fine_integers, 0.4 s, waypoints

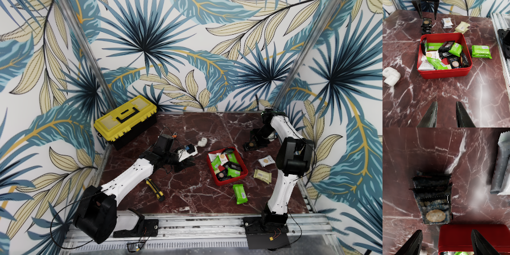R 405 -331 85, 0 18 -98, -98 -19 -4, 60. L 251 42 173, 12 -83 -55, -99 -16 2, 22. Camera -109 70 895, 62 -3 -78, -2 -100 2
40539,-33090,8462,-23102,18999,1705,6005,25104,4232,17286,17711,-14912,9408,2202

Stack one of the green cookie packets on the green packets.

31349,-18881,13121,-22972,13828,-2750,6082,25113,4230,17280,17680,-14919,9419,2230
